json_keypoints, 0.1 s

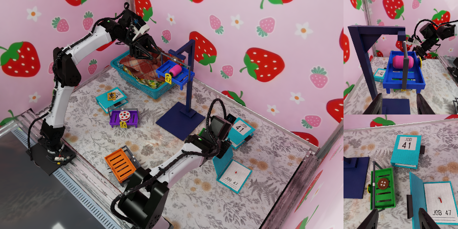R 385 -273 185, 69 16 -70, 5 -98 -17, 53. L 452 105 361, 3 -99 -12, -100 -3 1, 45. Camera -173 -534 1025, 49 43 -76, 65 -76 -1
{"right": {"points": [301.4, -292.3, 269.5, 382.8, -236.9, 191.7, 386.8, -309.2, 179.1]}, "left": {"points": [448.4, 224.5, 374.7, 419.4, 104.3, 361.2, 484.5, 106.4, 360.2]}}

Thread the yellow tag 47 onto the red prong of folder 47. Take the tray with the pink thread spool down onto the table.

{"right": {"points": [301.4, -290.9, 271.5, 383.3, -234.3, 194.8, 387.4, -307.9, 181.4]}, "left": {"points": [448.2, 224.5, 374.7, 419.8, 104.3, 361.3, 483.5, 106.3, 360.2]}}
